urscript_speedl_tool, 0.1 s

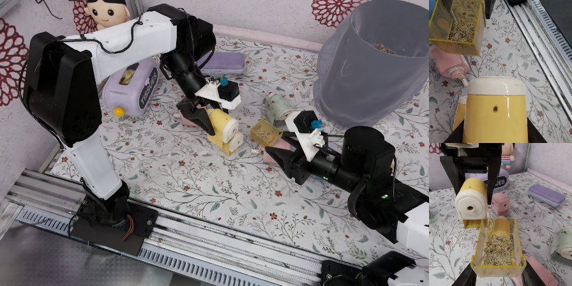R 130 514 316, -69 33 65, 68 -2 73, 47. L -3 520 377, 48 75 -46, -64 -5 -77, 47. Camera 695, -2 85 53, 100 2 0

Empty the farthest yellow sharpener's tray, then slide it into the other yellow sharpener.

speedl(in_tool([0.128, 0.149, -0.169, -0.30, 0.10, -0.05]), a=5) # right
rq_move(162) # right
speedl(in_tool([-0.154, 0.085, 0.190, 0.11, 0.01, -0.11]), a=5) # left
rq_move(171) # left
